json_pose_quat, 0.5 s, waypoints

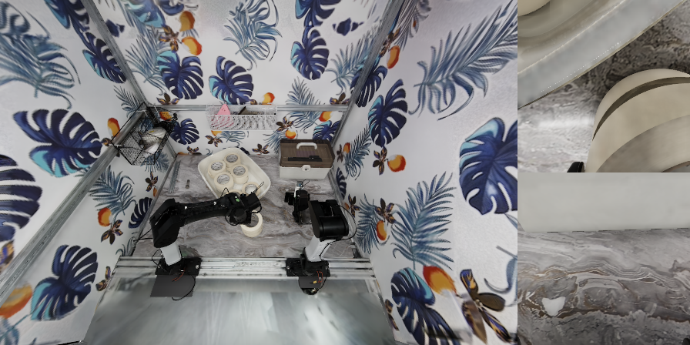R 391 -294 45, 88 -6 -47, -7 -100 0, 93. L 205 12 70, 19 -2 -98, -6 -100 0, 23. Camera -152 -79 891, 64 1 -77, 1 -100 0
{"right": {"position": [0.391, -0.294, 0.045], "rotation": [0.017, 0.857, -0.031, 0.514], "gripper": 0.093}, "left": {"position": [0.205, 0.012, 0.070], "rotation": [0.005, 0.995, -0.028, 0.096], "gripper": 0.023}}

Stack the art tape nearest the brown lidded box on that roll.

{"left": {"position": [0.208, 0.011, 0.064], "rotation": [-0.004, 0.995, -0.023, 0.102], "gripper": 0.000}}
